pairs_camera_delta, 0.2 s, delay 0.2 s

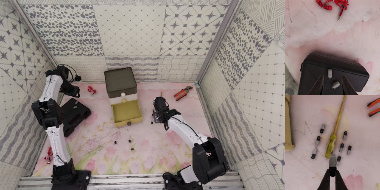R 119 133 883, 5 10 99, 98 -18 -3, 10. L -467 6 977, 6 48 87, 96 22 -19, 31. Camera 908, 1 -61 -79

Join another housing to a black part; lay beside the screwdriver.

R: position x=+62 y=+59 z=+55 rotation rx=-20.8 ry=+2.9 rz=+17.3 grip=-10 | L: position x=-13 y=+28 z=+3 rotation rx=-9.0 ry=-2.5 rz=+4.7 grip=+1
